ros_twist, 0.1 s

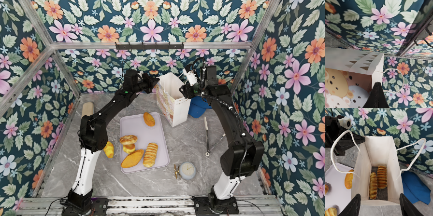R 474 -179 324, 70 42 -58, 51 -86 0, 58. L 600 -32 273, 61 -77 -16, 9 -13 99, 0. Camera -124 -52 893, 63 -1 -77, -1 -100 0

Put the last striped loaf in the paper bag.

right_twist: {linear: {x: -0.133, y: -0.077, z: -0.008}, angular: {x: -0.07, y: 0.13, z: -0.01}}
right_gripper: {position: 0.058}
left_twist: {linear: {x: 0.000, y: 0.000, z: -0.004}, angular: {x: 0.00, y: 0.00, z: 0.00}}
left_gripper: {position: 0.000}
